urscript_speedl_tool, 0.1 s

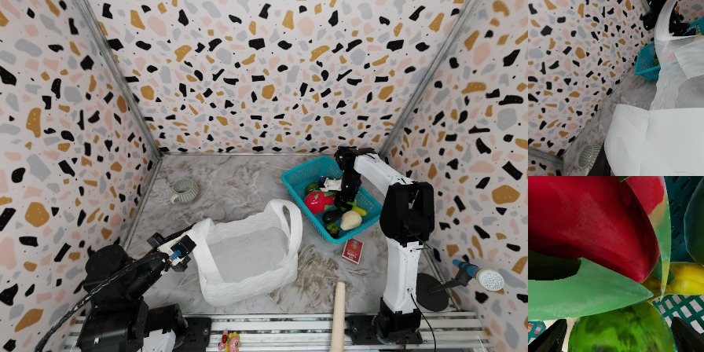R 338 728 474, 17 98 -5, 48 -4 87, 95. L -166 492 241, 53 17 83, 62 58 -52, 7. Camera 794, 1 77 64, 100 -1 0

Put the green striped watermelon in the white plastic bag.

speedl(in_tool([0.001, -0.006, -0.001, -0.03, -0.01, 0.00]), a=5) # right
rq_move(42) # right
speedl(in_tool([0.000, 0.000, 0.000, 0.00, 0.00, 0.00]), a=5) # left
rq_move(255) # left
